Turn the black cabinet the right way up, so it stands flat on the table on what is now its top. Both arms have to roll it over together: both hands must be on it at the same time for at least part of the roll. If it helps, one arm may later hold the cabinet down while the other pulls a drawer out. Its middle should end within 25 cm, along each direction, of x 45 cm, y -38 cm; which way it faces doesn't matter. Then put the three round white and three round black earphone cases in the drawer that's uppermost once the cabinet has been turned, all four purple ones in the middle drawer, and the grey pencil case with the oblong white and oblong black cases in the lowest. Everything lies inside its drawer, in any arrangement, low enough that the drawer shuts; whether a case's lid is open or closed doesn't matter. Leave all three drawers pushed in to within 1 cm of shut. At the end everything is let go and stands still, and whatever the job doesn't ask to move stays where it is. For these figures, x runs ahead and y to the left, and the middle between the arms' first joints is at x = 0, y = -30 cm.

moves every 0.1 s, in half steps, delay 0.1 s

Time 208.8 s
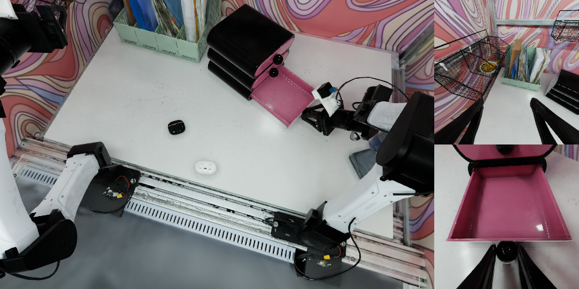C567 R572669352442563552569504572034 L416578354504528596600500496072

R507492488500498494519
R498490492
R491494496502498506500
R491494498502500506500
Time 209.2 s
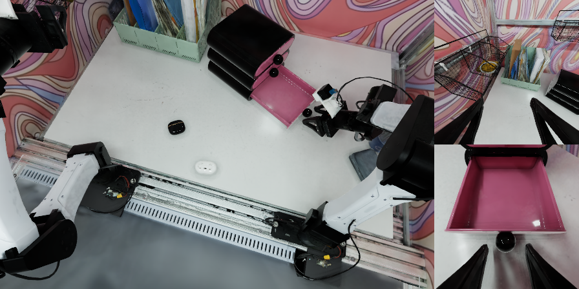C567 R574669350446567551569500573056 L416578354504528596600500496072

R496462499502500506500
R499426498504500505500
R499396504504500505500
R498382513506500505500
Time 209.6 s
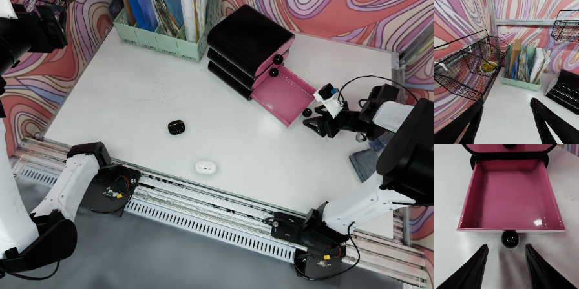C567 R574664348446567550569501573056 L416578354504528596600500496072

R493418510502498506500
R488460501498498509500
R486492496495498510500
R489498499496500507500
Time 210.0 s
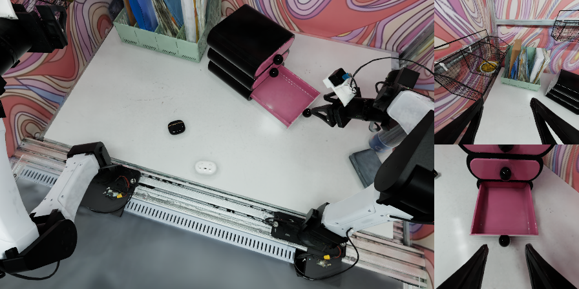C567 R575652350447566552569498573056 L416578354504528596600500496072

R491496505498498507500
R492496507500500506500
R496496507
R498496509
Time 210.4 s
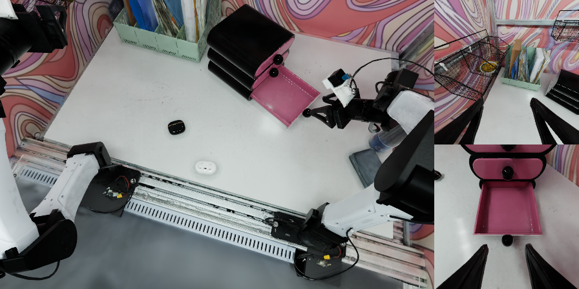C567 R574652349445566551569500573056 L416578354504528596600500496072

R500498506
R500500506
R499502504
R498504501
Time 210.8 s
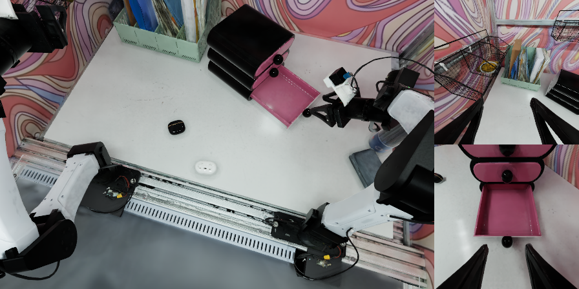C567 R574651350444565552569501572056 L416578354504528596600500496072

R500504500
hold
hold
R506496471492504494505
R510490443486510489505
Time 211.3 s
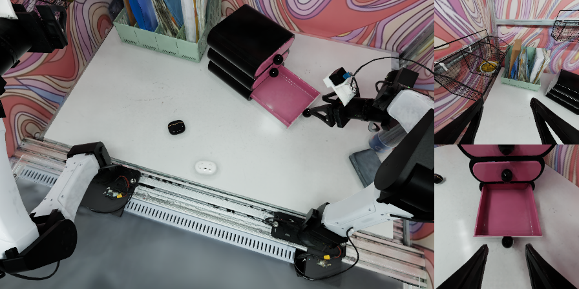C567 R574652350444565552569502572057 L416578354504528596600500496072

R517486416481516485500
R515486423483514486500
R522492419479516485506
R522504410473516485506
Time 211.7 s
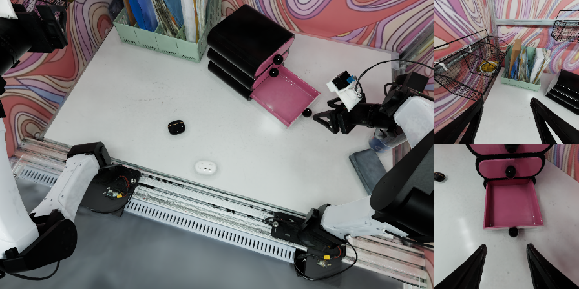C567 R575647341450570552573502568063 L416578354504528596600500496072

R526506395470518484500
R519504413475514486500
R527506415475512484505
R537512412472512483505
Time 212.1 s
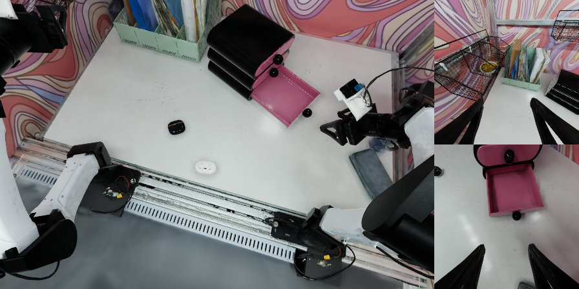C567 R579646331458576549579505561067 L416578354504528596600500496072

R548512401470516482500
R535508419477510484500
R536508423477508484506
R546512422474508483506
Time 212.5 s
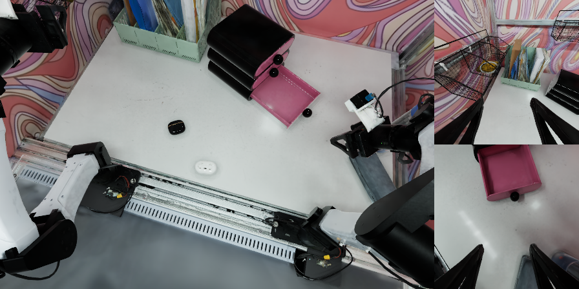C567 R585647321466583544584506553072 L416578354504528596600500496072

R563512415472512481500
R549506434478508481500
R551504439478506481505
R559508437476506482505
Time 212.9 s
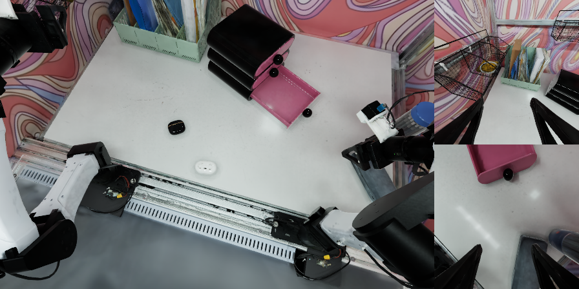C567 R594648312474589537589506546078 L416578354504528596600500496072

R573510429472512481500
R556512442475508486500
R552514441473506487505
R555514440473506485505
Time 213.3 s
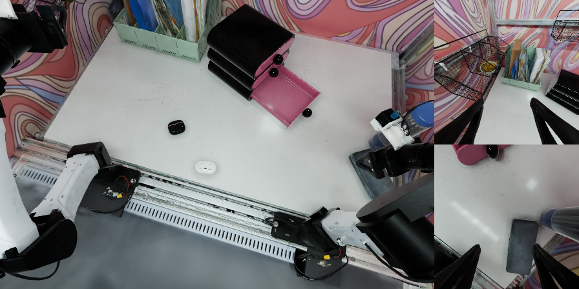C567 R603649306482593531592505539081 L416578354504528596600500496072

R564514435473510485500
R556512442475508486500
R548514449478506488506
R539514455480504487506
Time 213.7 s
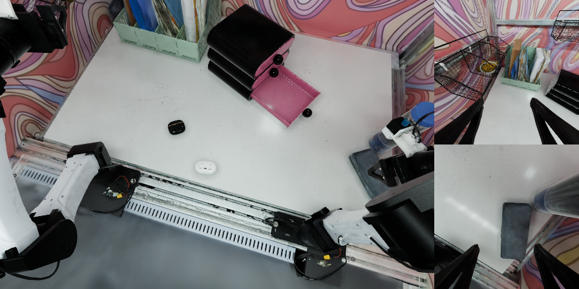C567 R611651300488596524595504532086 L416578354504528596600500496072

R536514460482502489500
R533510463482502489500
R530508468485502490500
R527506471487500491500
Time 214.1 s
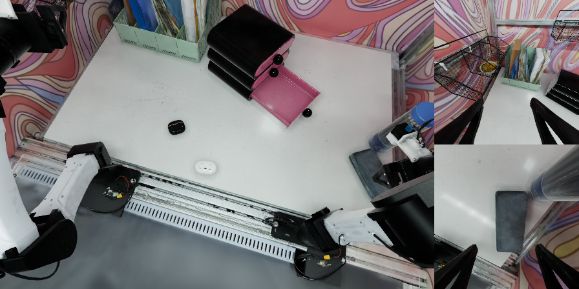C567 R616653296492598518596503529090 L416578354504528596600500496072

R520510475490500493505
R516514477490500493505
R513518480490498495500
R508518479491498496500
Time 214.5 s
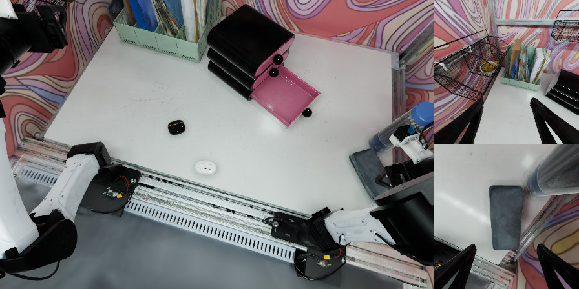C567 R618654295494598517596501528094 L416578354504528596600500496072

R502518479491498498500
R500514477491498498500
R497512476491498498500
R495512476491498498500
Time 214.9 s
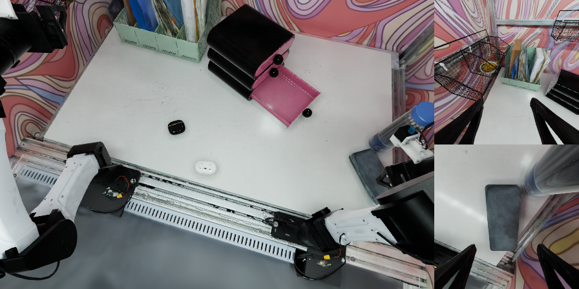C567 R619655295495599517596500527094 L416578354504528596600500496072

R495512476489498499500
R496506480491498498500
R500500487
R498498492
